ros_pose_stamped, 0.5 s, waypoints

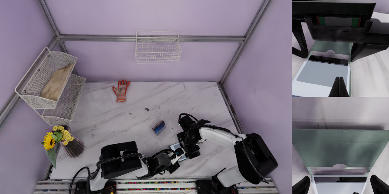R 195 -175 25, -5 8 -100, -94 -34 2, 95. L 147 -133 25, 41 -81 -43, -89 -45 0, 0. Camera -114 67 889, 63 -2 -78, -1 -100 1
right_pose: {position: {x: 0.1948, y: -0.1747, z: 0.0246}, orientation: {x: -0.818, y: 0.573, z: 0.044, w: 0.021}}
right_gripper: {position: 0.0947}
left_pose: {position: {x: 0.1470, y: -0.1327, z: 0.0254}, orientation: {x: 0.719, y: -0.443, z: 0.456, w: 0.282}}
left_gripper: {position: 0.0000}

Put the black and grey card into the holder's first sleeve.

right_pose: {position: {x: 0.2070, y: -0.1538, z: 0.0453}, orientation: {x: -0.953, y: 0.300, z: 0.032, w: 0.024}}
right_gripper: {position: 0.0956}
left_pose: {position: {x: 0.1454, y: -0.1298, z: 0.0167}, orientation: {x: 0.724, y: -0.453, z: 0.443, w: 0.274}}
